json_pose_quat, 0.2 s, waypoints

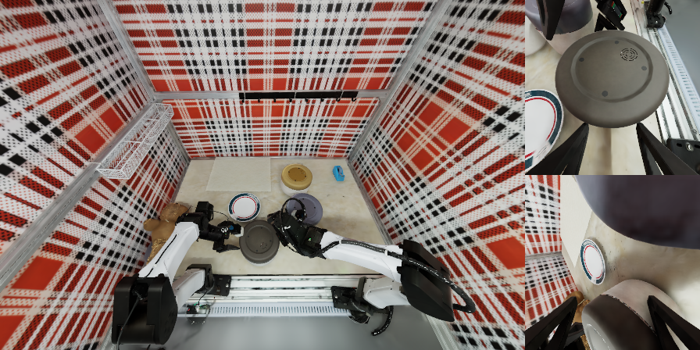R 236 35 108, 55 44 -71, -47 -54 -69, 92. L 156 191 105, 5 -74 -67, -100 -7 -1, 65. Camera -49 62 796, 64 6 -77, 8 -100 -1
{"right": {"position": [0.236, 0.035, 0.108], "rotation": [0.329, -0.858, 0.348, -0.186], "gripper": 0.092}, "left": {"position": [0.156, 0.191, 0.105], "rotation": [0.274, 0.667, -0.626, 0.297], "gripper": 0.065}}

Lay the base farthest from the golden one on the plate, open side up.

{"right": {"position": [0.233, 0.050, 0.119], "rotation": [0.360, -0.849, 0.348, -0.168], "gripper": 0.093}, "left": {"position": [0.162, 0.181, 0.112], "rotation": [0.285, 0.656, -0.624, 0.314], "gripper": 0.066}}
